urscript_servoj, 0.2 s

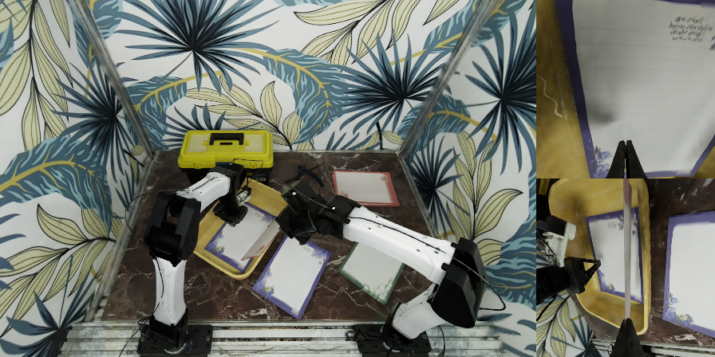R joints 49 90 76 -43 -1 87, 261 5 184, 32 43 -85, -51 -67 -53, 0. L joints -20 118 88 -61 3 8, 352 167 42, -7 -4 -100, -47 -88 7, 0. Camera -112 55 883, 62 -1 -78, -1 -100 1
servoj([0.8529, 1.5723, 1.3215, -0.7538, -0.0254, 1.5115]) # right
rq_move(254) # right
servoj([-0.3468, 2.0633, 1.5281, -1.0639, 0.0558, 0.1419]) # left
rq_move(255) # left

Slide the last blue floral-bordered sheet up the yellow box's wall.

servoj([0.7805, 1.4464, 1.2554, -0.7881, 0.0859, 1.6161]) # right
rq_move(255) # right
servoj([-0.2884, 2.0877, 1.5311, -1.0105, -0.0068, 0.2395]) # left
